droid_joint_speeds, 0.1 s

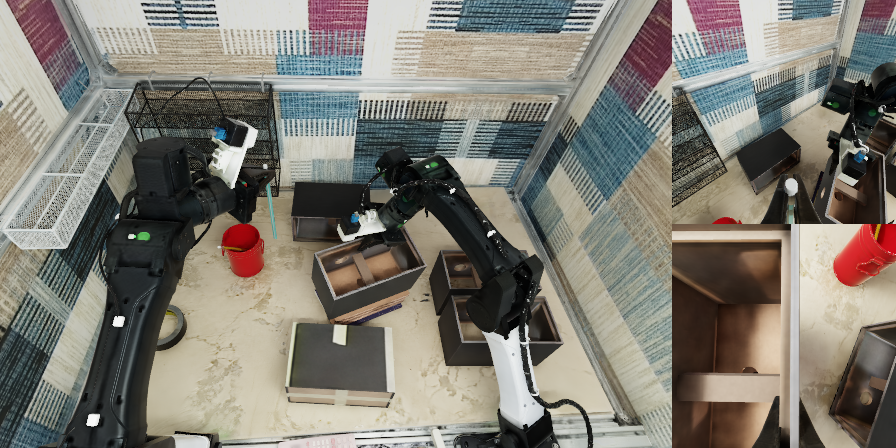R joints 26 129 140 -87 -29 -82, 387 -25 204, -4 54 -84, 93 32 17, 9. L joints -7 77 98 -37 36 11, 362 160 444, 69 -68 -24, -70 -71 0, 4. Camera -118 92 888, 64 -7 -77, -7 -100 3

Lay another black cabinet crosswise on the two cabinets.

[-0.01, 0.08, 0.02, -0.02, -0.01, 0.00, 1.00, -0.31, -0.11, -0.14, 0.11, -0.30, -0.08, 1.00]
